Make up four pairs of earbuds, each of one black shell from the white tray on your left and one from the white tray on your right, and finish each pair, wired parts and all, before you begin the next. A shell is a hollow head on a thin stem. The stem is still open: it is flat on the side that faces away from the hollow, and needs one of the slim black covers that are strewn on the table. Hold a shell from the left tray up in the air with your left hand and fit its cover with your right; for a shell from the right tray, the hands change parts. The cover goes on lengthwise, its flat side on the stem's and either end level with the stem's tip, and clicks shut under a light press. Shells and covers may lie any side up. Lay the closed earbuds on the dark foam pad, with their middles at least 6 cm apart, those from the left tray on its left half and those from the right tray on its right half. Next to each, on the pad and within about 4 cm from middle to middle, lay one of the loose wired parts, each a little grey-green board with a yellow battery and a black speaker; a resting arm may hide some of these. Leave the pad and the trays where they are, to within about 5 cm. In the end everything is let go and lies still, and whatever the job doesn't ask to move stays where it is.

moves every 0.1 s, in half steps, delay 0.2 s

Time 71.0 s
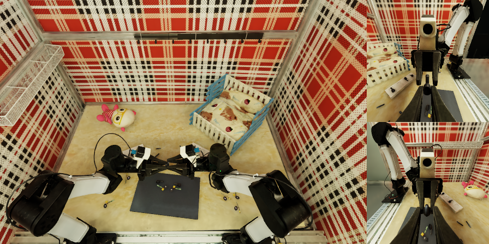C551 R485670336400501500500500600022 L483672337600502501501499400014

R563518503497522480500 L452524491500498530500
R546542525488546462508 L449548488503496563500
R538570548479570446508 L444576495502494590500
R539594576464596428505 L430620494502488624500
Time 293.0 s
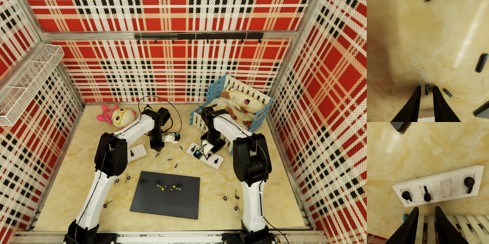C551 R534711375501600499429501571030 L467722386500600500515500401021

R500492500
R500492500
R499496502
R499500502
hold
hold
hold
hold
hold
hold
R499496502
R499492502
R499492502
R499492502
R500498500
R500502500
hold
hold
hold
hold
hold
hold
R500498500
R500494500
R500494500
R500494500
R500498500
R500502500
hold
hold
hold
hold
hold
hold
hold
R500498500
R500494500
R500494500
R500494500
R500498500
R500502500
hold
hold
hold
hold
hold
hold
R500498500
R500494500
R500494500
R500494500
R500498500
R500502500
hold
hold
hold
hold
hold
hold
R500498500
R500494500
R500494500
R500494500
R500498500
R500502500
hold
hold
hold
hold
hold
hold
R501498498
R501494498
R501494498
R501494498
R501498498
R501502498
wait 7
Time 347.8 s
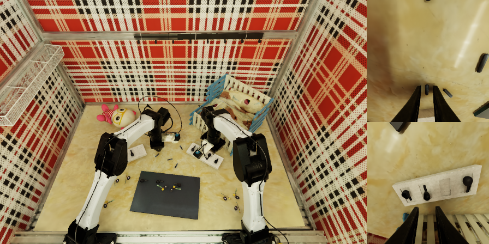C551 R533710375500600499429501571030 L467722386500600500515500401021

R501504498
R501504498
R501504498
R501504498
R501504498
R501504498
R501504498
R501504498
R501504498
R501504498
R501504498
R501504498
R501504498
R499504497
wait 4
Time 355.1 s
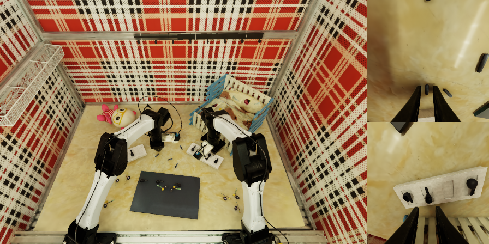C551 R534712374501600498429502571030 L467722386500600500515500401021

R493524502
R492524504
R492522504
R492514504
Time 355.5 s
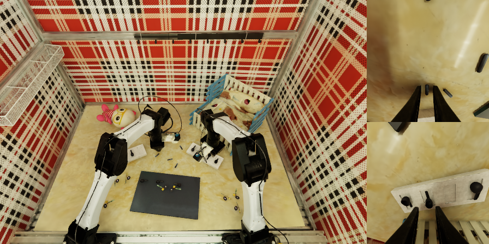C551 R533715373501600498429502571030 L467722386500600500515500401021

R492506504
R492502504
R493502502
R494502500
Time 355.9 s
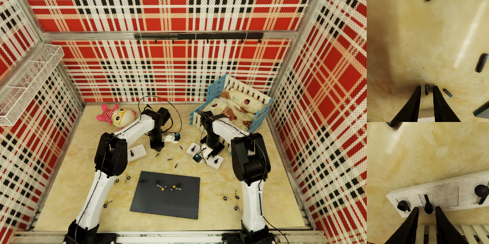C551 R533717373501600499430502571030 L467722386500600500515500401021

R494502500
hold
hold
hold
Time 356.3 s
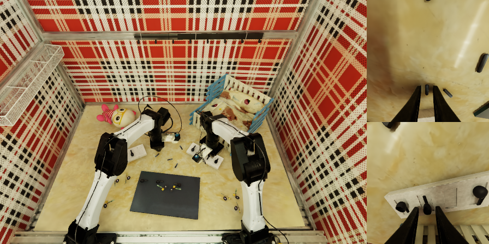C551 R533717374500600499430501571030 L467722386500600500515500401021

hold
R500498500500498500495 L500502500500500500495
R502498501502498501495 L500500500500500500495
R500498500500498500492 L500500500500500500492
R500498500500500500492 L500500500501500498493
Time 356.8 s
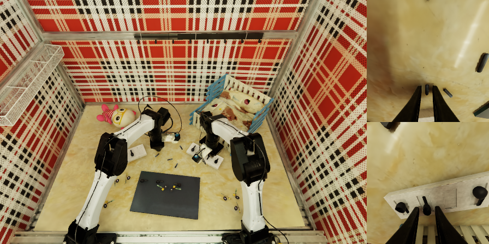C551 R532717374500600499430501571027 L467722386500600500515500401018

R500498500500500500492 L503500499501500498494
R500498500500500500492 L502502501500500500495
R500498500500498500492 L501500503500500500495
R500498500500498500494 L501500503501500498495
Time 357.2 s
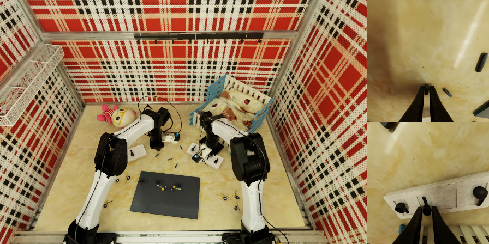C551 R532717374500600499430501571016 L467722386500600500515500401007

R500498500500500500494
R500498500500500500495
R500498500500500500506 L502500501501500498506
hold
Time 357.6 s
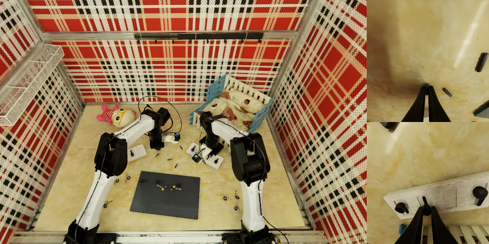C551 R532717374500600499430501571014 L467722386500600500515500401005

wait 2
L502502501
R500488500 L501492498
R502478501 L498482495
R498452499499500502500 L495454483
R496428501499502504500 L490428473502500494500
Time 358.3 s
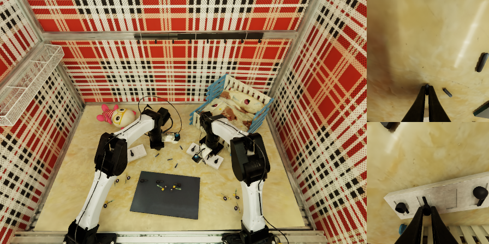C551 R532717373501600499430501571014 L467722386500600500515500401005

R479414482487510519500 L497402454505506474500
R461410461474520531500 L505378438510510455500
R433410427454536558500 L523356419519518418500
R410408402438548578500 L542348411527524389500
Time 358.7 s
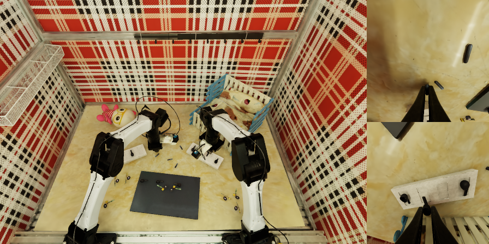C551 R530709374497600497430500572014 L464718380503600498515498401005

R389400382430560600500 L561344396534530363500
R374384376430566617500 L576336395541536349500
R362368376438570631500 L583328392546536342500
R351358394449572641500 L582318389548536341500
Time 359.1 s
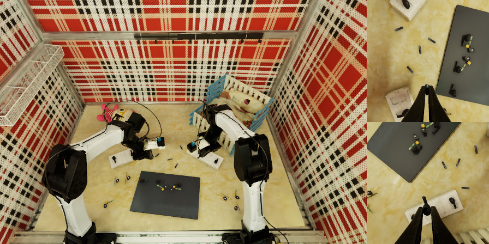C551 R519700361461589475447500585014 L463701360548588502509498400005

R359360426467568639500 L570322404545532357500
R370358449484560634500 L557326418543528373500
R390368475496546618500 L540348442538522401500
R408378467499540608500 L527368444532520422500
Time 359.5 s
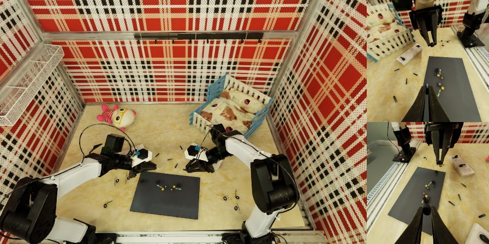C551 R502689340415549480480505598014 L471687343591540507504509400005

R427382455500532594500 L518386449528518440500
R444372450506524585500 L512402460524516458500
R458366447510518578500 L509422474521512471500
R471368449512514568500 L507444486517508483500
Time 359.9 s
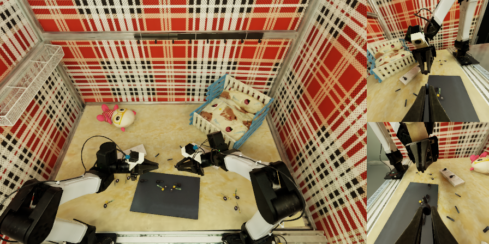C551 R493689342405531492494507600014 L474678338599510507505516401005

R482378455513510558500 L506464489510506491500
R491390467515508548500 L506478489506506494500
R497406484517506536500 L505484491503506497500
R500422500518506526500 L505488493505504498500
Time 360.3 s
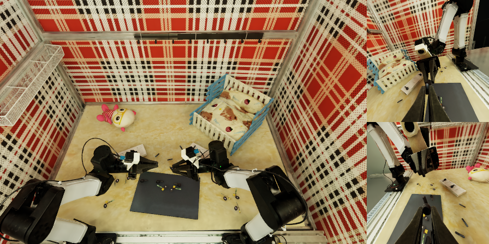C551 R489683337401513497498509600014 L475671337600501504504521402005

R503442503517504517500 L503492497
R504458499515504512500 L502494501
R503466499511504510500 L499496502
R503468499512502508500 L499496502
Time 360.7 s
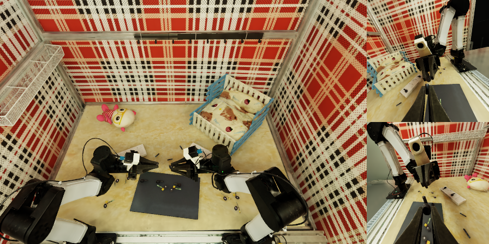C551 R488676336400504498498507600014 L475670336600500502502523403005

R502474501510502508500 L499496502
R502482501509502505500 L501496503
R502490501505502504500 L501496503
L499496502
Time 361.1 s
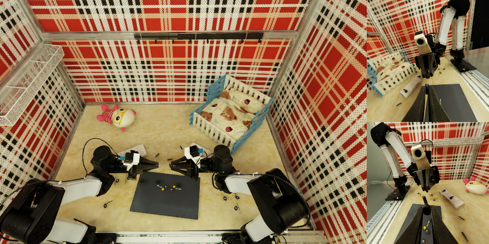C551 R488673336400501498498503600014 L476670336600500502502523403005

L499496502
L499496502
hold
hold
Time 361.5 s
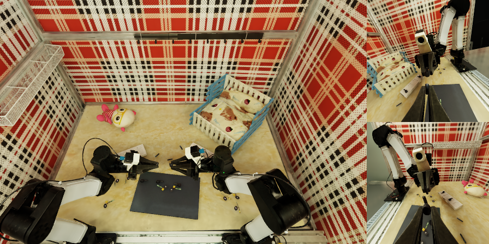C551 R489672336400499499499501600014 L476669336600500502502523403005

hold
hold
hold
hold
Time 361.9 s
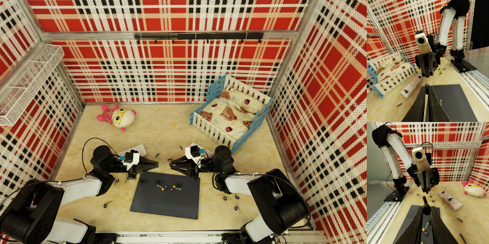C551 R489672336400499499499501600014 L476669336600500502502523403005

L506500502
L510500501
L521500501498500499500
L532500501
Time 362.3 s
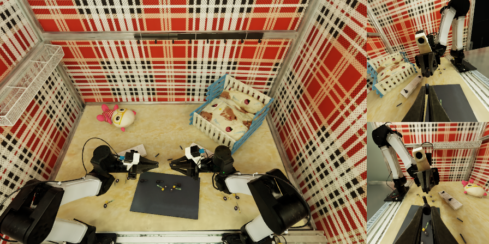C551 R489672336400499499499501600014 L476669336600500502502523403005

L535502502
L535506508493496502500
L526512511493494502500
L517514512492494504500
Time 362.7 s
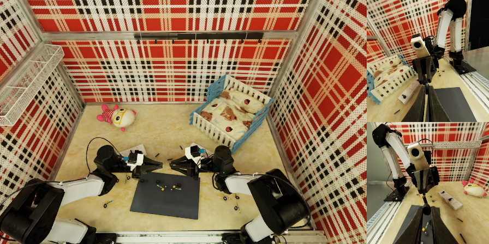C551 R489672336400499499499501600014 L480667334600499499499525403005

L508514513493494502500
L504512512493496502500
L503512510495496502500
L504510508
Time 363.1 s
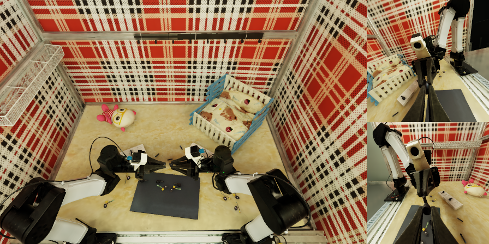C551 R489672336400499499499501600014 L483667334600500500500524403005

L504510508
L502508505
L501508503
L501504503
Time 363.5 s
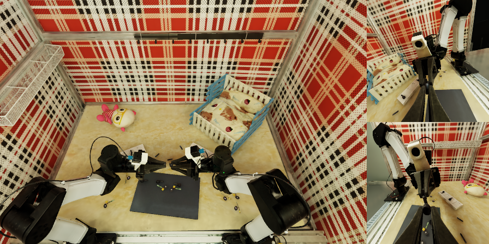C551 R489672336400499499499502600014 L483668335600500501501523403005

hold
hold
hold
hold
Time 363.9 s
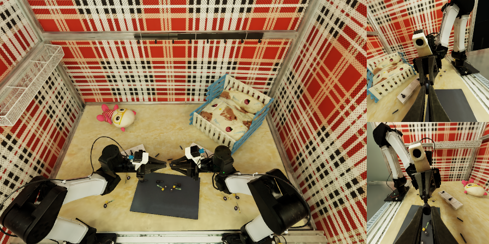C551 R489672336400499499499502600014 L483669336600501502502522402005

hold
L503500499
L507500498
L511500500
L515500501
L516500502
L520500499
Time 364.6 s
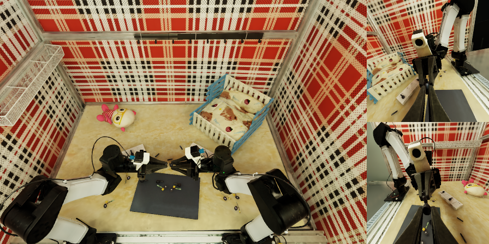C551 R489672336400499499499502600014 L484669336600501502502522402005

L516500497
L513500498
L510500497
L508500496
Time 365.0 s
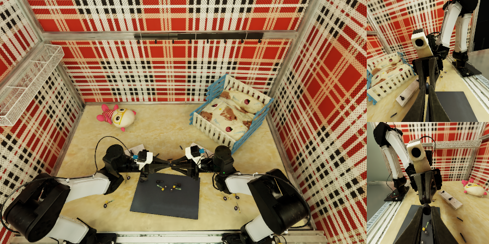C551 R489672336400499499499502600014 L487669336600501502502521402005

L506498494
L506498494
L506498494
L506498494
L506498494
L506498494
L504498495501504498518
L502498494501504498518
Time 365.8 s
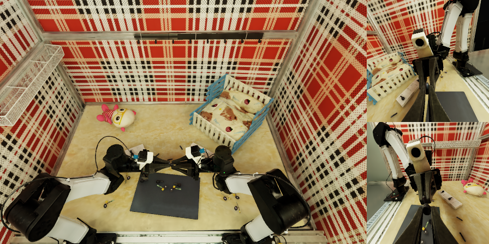C551 R489672336400500500500502600014 L487669336600501503502521402005

L498500495501502498511
L489496500
R508500503 L478496501
R512500502 L470496500
